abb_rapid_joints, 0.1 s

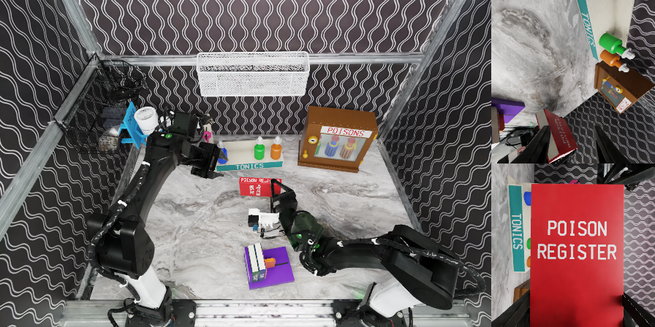R joints 54 89 29 61 34 -94, 314 -32 208, 94 35 1, -3 5 100, 80. L joints -13 97 96 -59 31 -83, 378 131 246, 29 -58 -76, 80 -29 52, 47. Camera -122 51 888, 62 1 -78, 0 -100 -1
T_ROB_R: MoveAbsJ [53.8,89.1,29.3,60.6,33.8,-94.0], vmax, fine, tool0;
T_ROB_R: g_MoveTo 79.9;
T_ROB_L: MoveAbsJ [-13.3,97.4,95.7,-59.3,30.8,-83.2], vmax, fine, tool0;
T_ROB_L: g_MoveTo 46.9;

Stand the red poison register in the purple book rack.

T_ROB_R: MoveAbsJ [54.0,87.9,28.4,66.4,34.6,-93.8], vmax, fine, tool0;
T_ROB_R: g_MoveTo 65.7;
T_ROB_L: MoveAbsJ [-11.7,101.5,101.6,-71.3,42.6,-88.7], vmax, fine, tool0;
T_ROB_L: g_MoveTo 47.3;
